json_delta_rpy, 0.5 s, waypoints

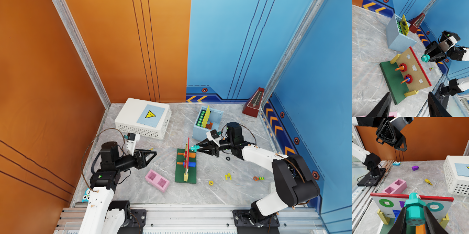R 272 -50 190, -6 99 -16, 100 6 -3, 26. L 217 176 235, 53 -79 -32, -49 -59 64, 53. Camera -127 61 900, 64 0 -77, 0 -100 0

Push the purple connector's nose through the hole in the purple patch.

{"right": {"position": {"x": 35.4, "y": -4.5, "z": -48.9}, "rotation": {"roll": -3.0, "pitch": -1.0, "yaw": -7.5}, "grip": 0.00}, "left": {"position": {"x": 2.4, "y": 62.4, "z": -66.6}, "rotation": {"roll": 14.2, "pitch": 3.9, "yaw": 18.2}, "grip": 0.58}}
